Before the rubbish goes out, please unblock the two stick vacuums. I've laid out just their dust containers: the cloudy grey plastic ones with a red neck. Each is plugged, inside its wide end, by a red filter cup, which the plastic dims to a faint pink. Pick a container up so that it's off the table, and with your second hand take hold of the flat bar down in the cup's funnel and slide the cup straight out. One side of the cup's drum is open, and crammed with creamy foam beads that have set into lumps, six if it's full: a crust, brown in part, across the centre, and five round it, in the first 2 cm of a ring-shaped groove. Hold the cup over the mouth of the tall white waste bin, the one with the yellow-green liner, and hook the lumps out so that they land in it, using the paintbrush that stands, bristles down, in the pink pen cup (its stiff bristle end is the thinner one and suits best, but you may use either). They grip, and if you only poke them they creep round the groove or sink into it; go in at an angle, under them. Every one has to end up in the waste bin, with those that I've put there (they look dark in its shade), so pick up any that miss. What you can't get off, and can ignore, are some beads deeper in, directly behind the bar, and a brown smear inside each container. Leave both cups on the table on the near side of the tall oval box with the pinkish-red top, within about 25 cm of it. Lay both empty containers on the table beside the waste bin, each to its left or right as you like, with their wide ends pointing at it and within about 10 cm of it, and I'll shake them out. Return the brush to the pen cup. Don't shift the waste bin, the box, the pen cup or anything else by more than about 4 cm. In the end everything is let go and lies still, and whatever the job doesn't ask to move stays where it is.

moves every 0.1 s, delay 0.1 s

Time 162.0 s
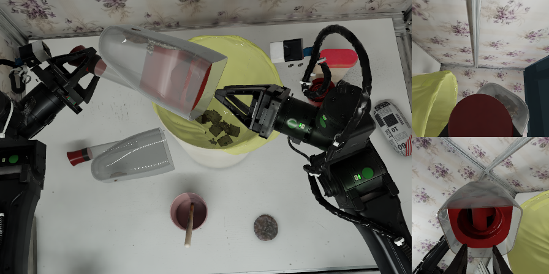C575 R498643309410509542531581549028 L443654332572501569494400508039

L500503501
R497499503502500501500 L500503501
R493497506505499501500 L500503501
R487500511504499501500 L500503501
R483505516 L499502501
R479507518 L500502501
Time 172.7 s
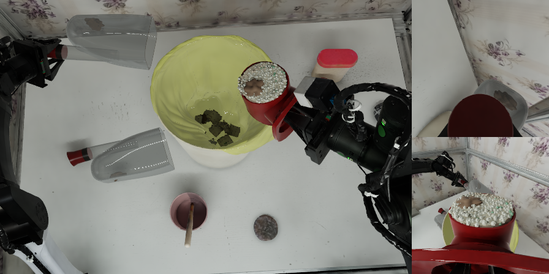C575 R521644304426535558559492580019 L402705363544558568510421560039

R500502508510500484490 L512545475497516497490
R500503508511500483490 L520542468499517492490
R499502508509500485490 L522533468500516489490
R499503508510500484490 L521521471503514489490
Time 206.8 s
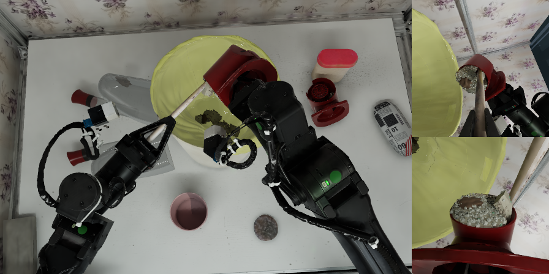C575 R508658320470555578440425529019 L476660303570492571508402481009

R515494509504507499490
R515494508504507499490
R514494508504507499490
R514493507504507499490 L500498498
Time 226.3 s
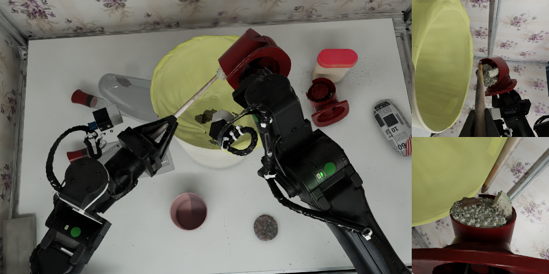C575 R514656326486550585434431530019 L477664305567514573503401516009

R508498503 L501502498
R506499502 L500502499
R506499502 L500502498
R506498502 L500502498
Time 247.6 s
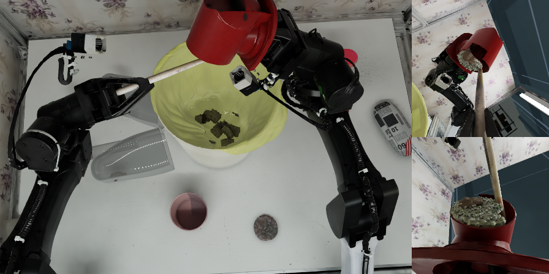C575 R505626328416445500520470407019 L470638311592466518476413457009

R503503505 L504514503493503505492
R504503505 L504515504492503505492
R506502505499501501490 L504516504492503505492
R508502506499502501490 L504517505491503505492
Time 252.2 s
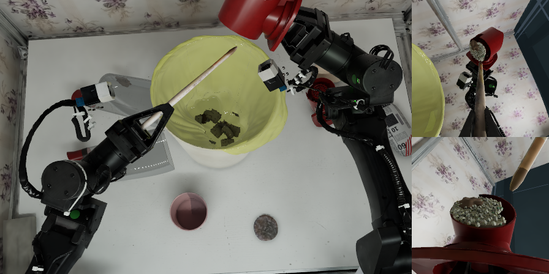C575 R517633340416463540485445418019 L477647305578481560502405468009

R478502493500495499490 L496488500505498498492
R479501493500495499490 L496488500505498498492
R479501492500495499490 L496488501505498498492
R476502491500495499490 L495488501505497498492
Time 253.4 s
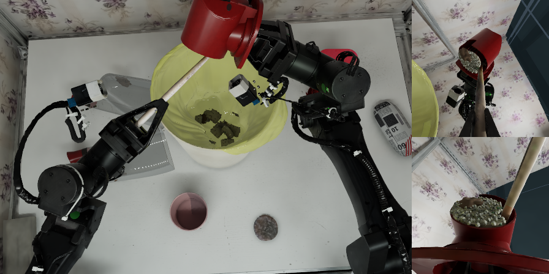C575 R502633333412463530494445417019 L475642305574474562500408461009

R493502499 L500504502498500501492
R494501499 L500505503497500501492
R495502499 L500506503497500501492
R496501500 L500507503496500502492
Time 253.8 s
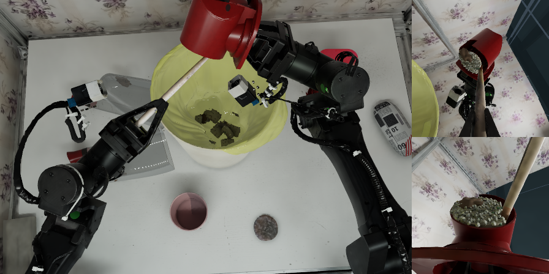C575 R502633333412464530495445417019 L475643305574474562500408462009

R497501500 L500508503496500502492
R498501501500500500490 L500509503495500502492
R498501501 L500509503496500502492
R499501501 L500510504495500502492
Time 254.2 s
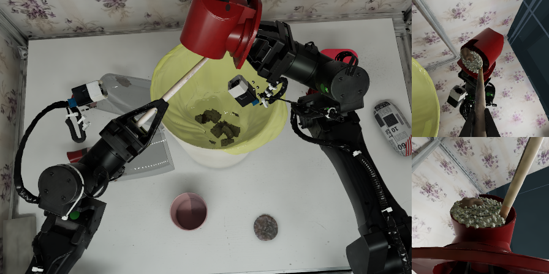C575 R502633333412464530495445417019 L475643305574475562501407463009

R500501502 L501511505495500502492
R501501502 L501512505494500502492
R502501502 L501513505494500502492
R502501502500501500490 L501514506493500503492
R502501502 L501514506493500503492
R504501503 L501516506492500503492
R505500504 L501516506492500503492
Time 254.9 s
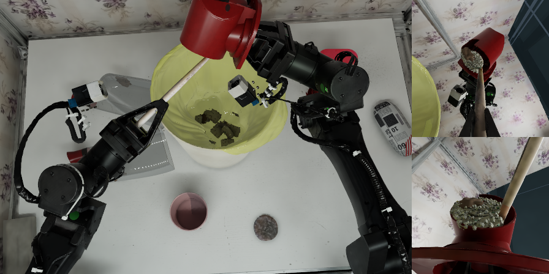C575 R502633333412464530494444417019 L475644305574476563501407464009

R507499504501502500490 L501517506492500503492
R509499505 L502518506492500503492
R512499507501503500490 L502519506491501504492
R513499507501503500490 L502518506492501503492
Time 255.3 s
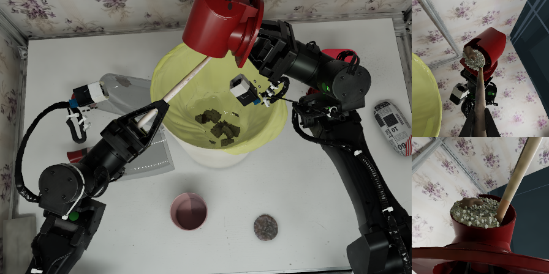C575 R503633334412464531494444417019 L475645305574478563502406465009

R517499509501504500490 L503519505492501504492
R521498510501505500490 L505520504491502504492
R519499516495508502490 L501518505490502506492
R514500520488511504490 L497515506489502508492
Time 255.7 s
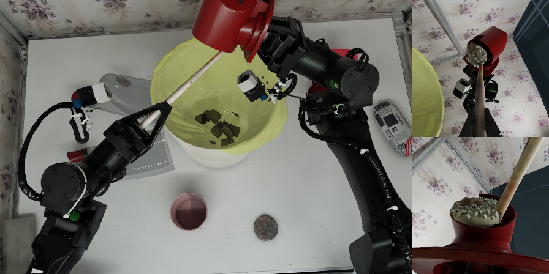C575 R508634337413464535490444418019 L476647305576481563503405469009

R506501520483512505490 L494507507491502508492
R504500517481513505490 L490494506494502508492
R501498511481513504490 L491490505496502508492
R500496505481514504490 L492493504495502508492
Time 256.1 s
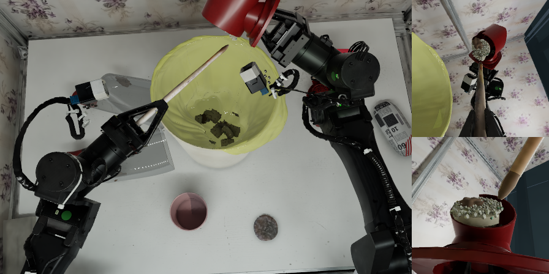C575 R511637345420469551483430431019 L474648307576491564509403476009

R501500502481514502490 L494499505494503508492
R502505502481515501490 L495504505493503508492
R504512502480515500490 L497507506494503508492
R505517501480515499490 L499509505494502508492
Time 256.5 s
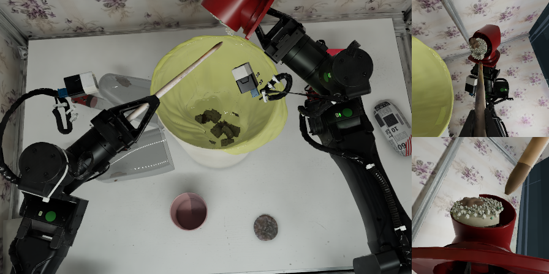C575 R511638346428479566476418448019 L471645307577498564515403479009

R506520497480515497490 L500510504494502508492
R507521494481515496490 L501510503494502508492
R509520489482514495490 L502511501495502508492
R510520486482514494490 L504513500495502508492
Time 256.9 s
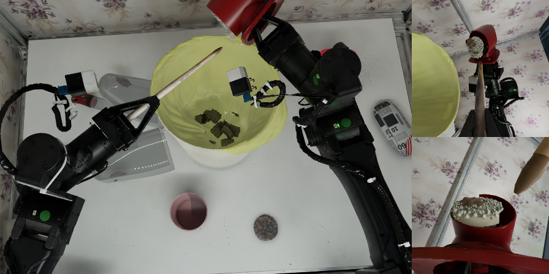C575 R512646347440497580467410472019 L471647308577506563521404483009

R511519483484513493490 L507515498494503508492
R511517482486512493490 L508513498495502507492
R509514482488509493490 L508510498496502506492
R507510483491507494490 L508509498497502504492
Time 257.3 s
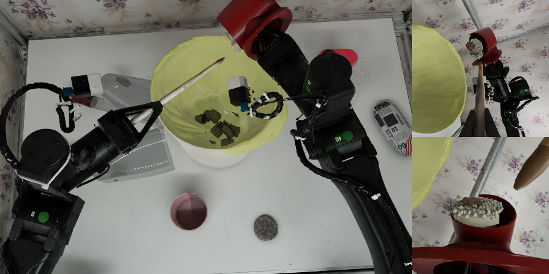C575 R516653344452515586458409493019 L473650306578514561527405487009

R505505484494505495490 L507507499497501504492
R503501484496503496490 L507505499498501503492
R501497484497502497490 L506504499498500503492
R501495485498501497490 L505502499
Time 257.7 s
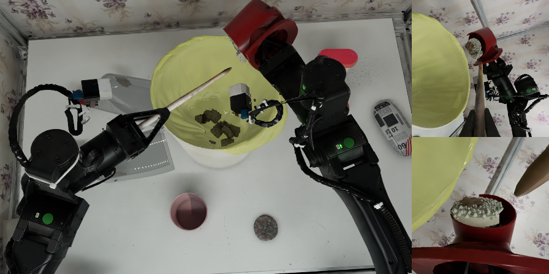C575 R519658341460526588453412505019 L475653304578518559530405489009

R500495485498500497490 L505502499499500502492
R499494486499500498490 L505501499
R498491488 L503500500
R496488490 L501500500
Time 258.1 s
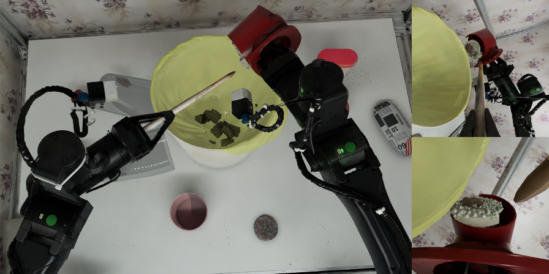C575 R520661339464532588450414511019 L477654303578519559531406489009

R495488491503497500490
R495488492503497500490
R494487492503497500490
R495488493503497501490
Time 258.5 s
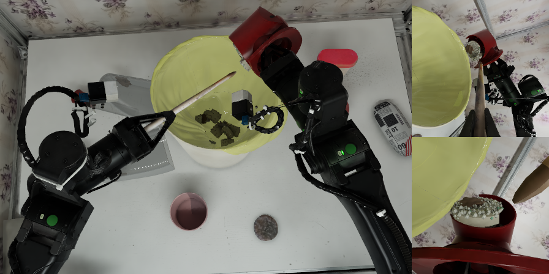C575 R520660338465532588450414511019 L477654303578519559532406489009

R496491495502497501490
R498495498
R498499500 L500498501
R498500501 L500497501
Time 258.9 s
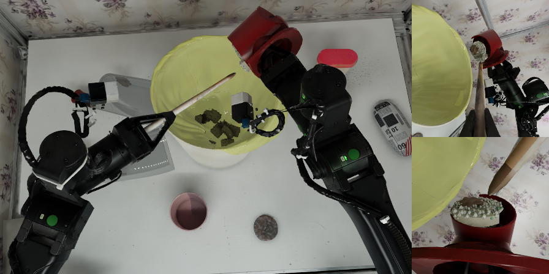C575 R520657336464530588450414509019 L477655303578520559532406490009

L500497501
L500497501
hold
hold
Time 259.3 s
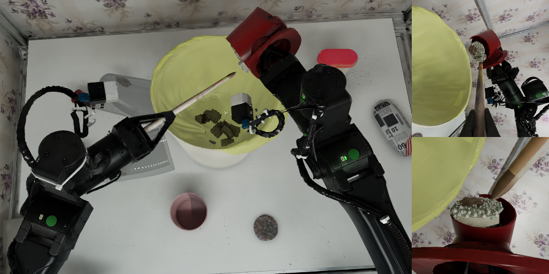C575 R519657336463530588450414508019 L477654303578520559532406490009

R501500502
R501500502
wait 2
R500498500501498501490 L496500500497505499492
R499497499502495503490 L491498499496509497492
R500497498503494503490 L490496501495509496492
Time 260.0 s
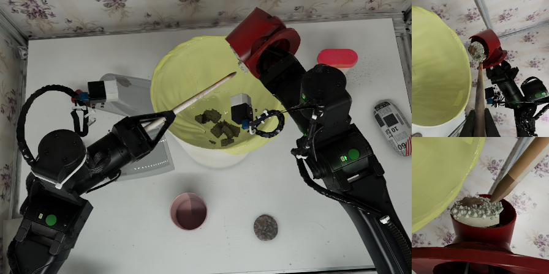C575 R519657336461530587450414508019 L477653304579520558531406490009

R503499498502496503490 L492496501496508496492
R505500497502497502490 L497496500496507496492
R504497495502497502490 L498497500496506496492
R505494494503498502490 L496497502496504497492
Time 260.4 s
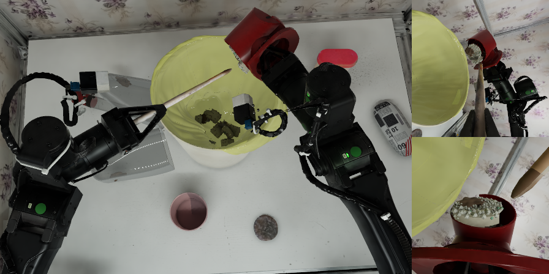C575 R519659337457529586452412505019 L473652306582519554528405490009

R505494494503498502490 L496497502496504497492
R506494495502498502490 L495497503495503497492
R505496496 L496498501495503497492
R504497496 L498500499496502497492
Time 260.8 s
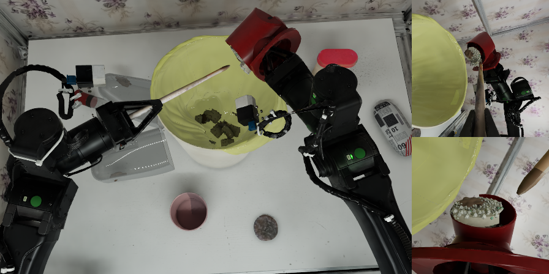C575 R520658336455527585453412503019 L472650308584518552526404490009

R503497496 L499502498496502498492
R502497496 L500502498497502498492
R503497496 L500502498497502498492
R503497497 L499502498497501498492
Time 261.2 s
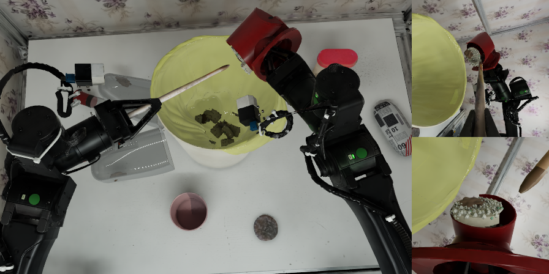C575 R520658336454527585454411503019 L472650307584517551525404491009

R502498498 L499502499497501499492
L499502500
L500502500
R500502500 L500503500
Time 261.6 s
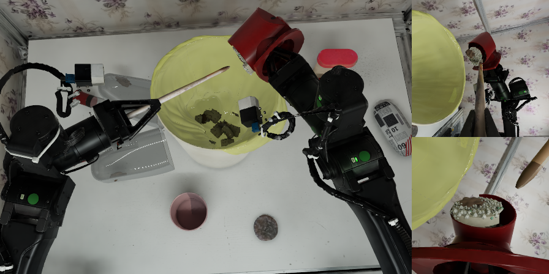C575 R521656335454526585454411502019 L472650307585517550524403492009

L500502500
hold
hold
hold
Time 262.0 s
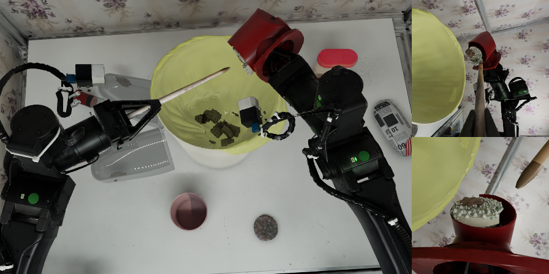C575 R521657335454526585454411502019 L472650307585518549524403493009

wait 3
R495500498500499500490
R489500496500498500490 L500501500
R485500494500497500490 L500500501
R482500493500496500490 L500499501501499500492
R480500492500496500490 L500498501
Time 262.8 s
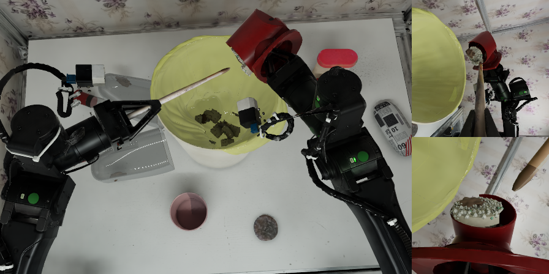C575 R519657335453526584454411502019 L472651307585518549524403494009

R481500492500496500490 L500497501502500499492
R483501493500496500490 L501497500
R484501494500497500490 L501498499
R485500494500497500490 L501499499501501500492
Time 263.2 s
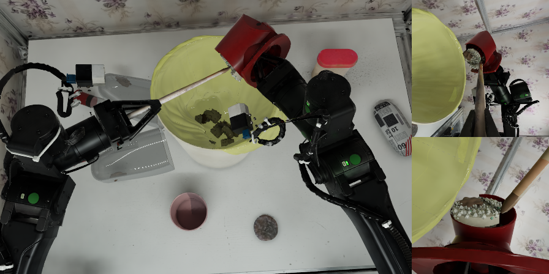C575 R515657332450526582454411500019 L472650307585518549524403493009

R485500494500497500490 L501501498500501500492
R486500494500497500490 L501502497499501500492
R487500494500497500490 L501503497498502500492
R489500495 L501505496497502500492
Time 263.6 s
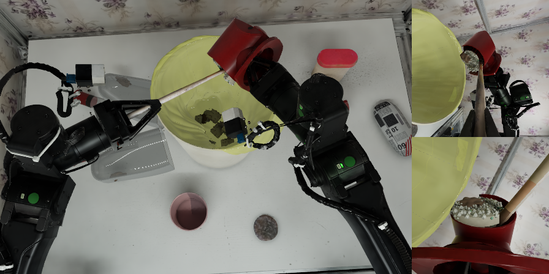C575 R511657331447526581454411499019 L472650307585518549524403493009

R491500496 L501507496496501500492
R493500497 L501507496496501501492
R496500498 L500508496496501501492
R498500499 L500508496495501501492
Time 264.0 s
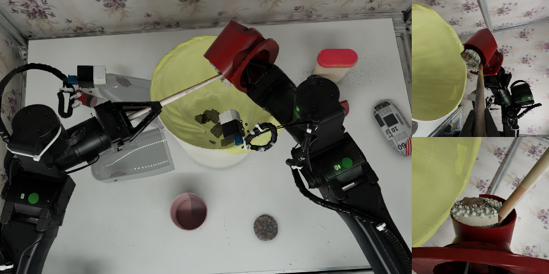C575 R510657330447526580454411498019 L472651307586519548524403495009

R499499500 L500509496495501501492
R501498501501500500490 L500510495494501501492
R503498502 L501509495494501501492
R505498503501501500490 L501510496494501501492
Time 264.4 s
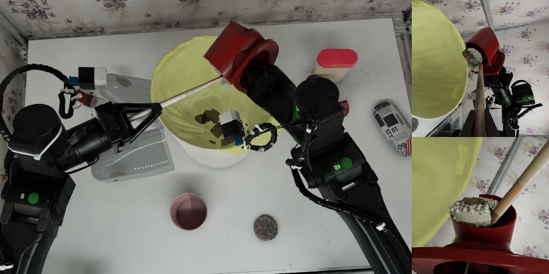C575 R510658330447527580454411498019 L472652306586520548524403497009

R506497503501502500490 L501510495494501501492
R510496505 L501510495494501501492
R514496507501503500490 L501509495494501501492
R517497509500508499490 L501507496499498502492
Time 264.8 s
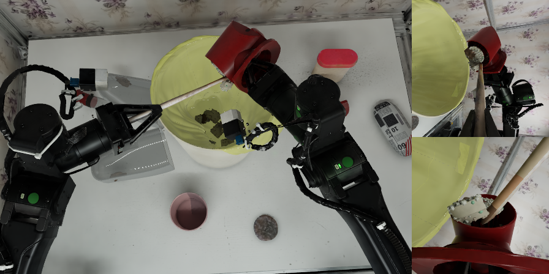C575 R511658331448527581453411499019 L472654306586522547525403500009

R517498509500510498490 L501504498504496502492
R516499509499511497490 L501502499507494502492
R515498508499511497490 L504499498509494502492
R513498507499510497490 L507492496511495502492
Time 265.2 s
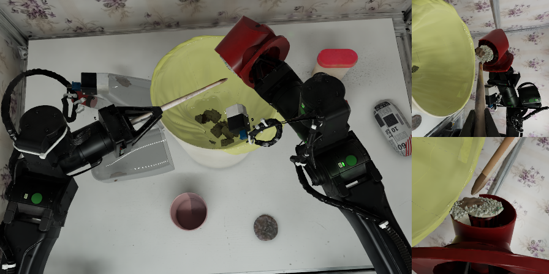C575 R515658333454527584452412502019 L471658306583525549527404503009

R511498506499509497490 L509490495511496501492
R510500506498508497490 L508491496511496501492
R509500507498508497490 L507493497510496501492
R507500507498508498490 L507494497510496501492
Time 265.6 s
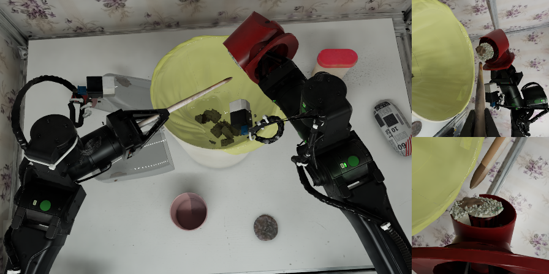C575 R518657334461528588451413505019 L475658305582523552528404498009

R504503506498506498490 L504492497509496501492
R501506506498504498490 L501491497508497500492
R499508505497502499490 L499490498507498500492
R498508505497502499490 L499491497506498500492
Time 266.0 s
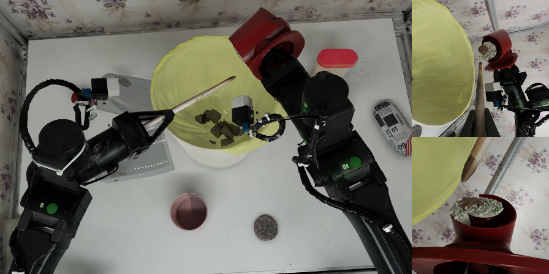C575 R520655334465527590450414507019 L476658305581522554529404496009

R498508505497501499490 L499492496506499500492
R498507505 L499492496506499500492
R499506503 L500493496505500500492
R499504501 L501495498503500500492
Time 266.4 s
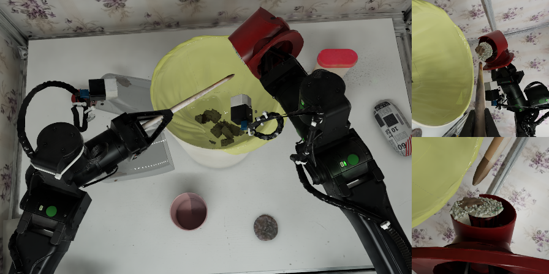C575 R520657335466529589449414509019 L476657305580521556529405493009

R499500500
hold
hold
hold
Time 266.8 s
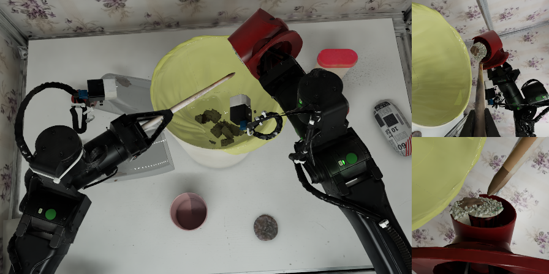C575 R520657335466530589449414510019 L476655304580519557529405491009

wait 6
R496500499
R491500497500498500490 L500501500
R487500495500497500490 L500500501500500500492
R486500494500497500490 L500499501
R486499494501497500490 L500498501501500500492
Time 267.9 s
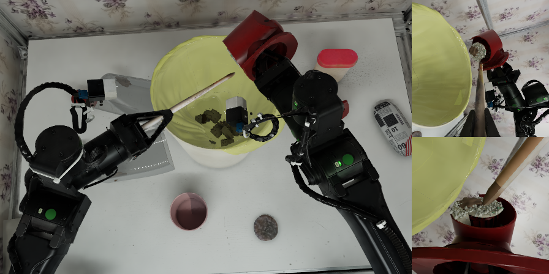C575 R517657334464530588449414509019 L476655304580519557529405491009

R487500494500497500490 L500498501
R487500494500497500490 L500497502502499499492
R486500494501497500490 L500497502
R484500492501496500490 L499498502
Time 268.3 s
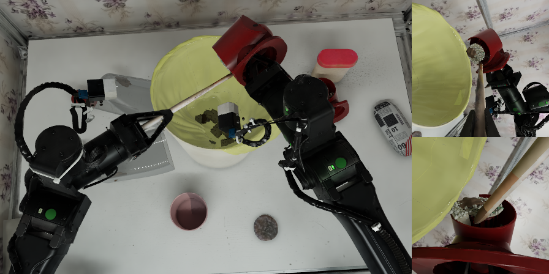C575 R512657332461530587449414507019 L476655305580519557529405491009

R482500492500496500490 L499498502501498500492
R483500492500496500490 L498499502
R484500492500496500490 L498499502
R487500493501497500490 L498500502500499500492
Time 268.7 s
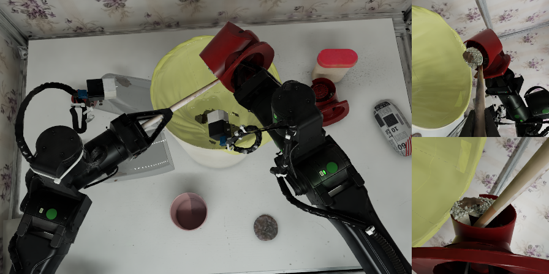C575 R507658329457530585448415504019 L476655305579519558529405490009

R489499494501497500490 L498501501
R493499496 L498502501498499501492
R496499497 L499504501
R497499498 L498505500497498501492
